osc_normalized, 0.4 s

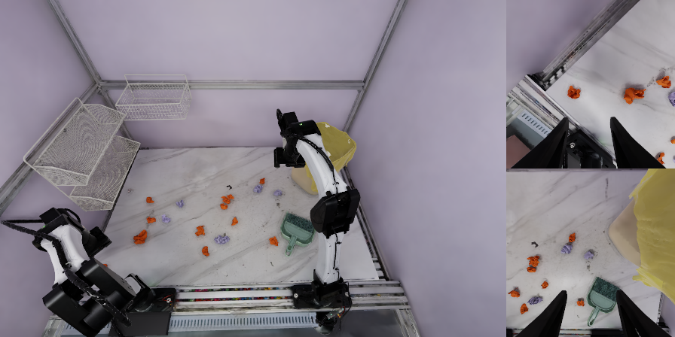R 421 -204 238, 28 1 -96, 0 -100 -1, 64. L 141 470 120, 13 15 -98, 74 -67 0, 52. Camera -130 -48 897, 63 -3 -78, -3 -100 2

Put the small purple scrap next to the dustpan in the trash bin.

[0.003, 0.049, -0.303, -0.010, 0.148, 0.005, -0.37, 0.000, 0.000, 0.000, 0.000, 0.000, 0.000, -0.12]
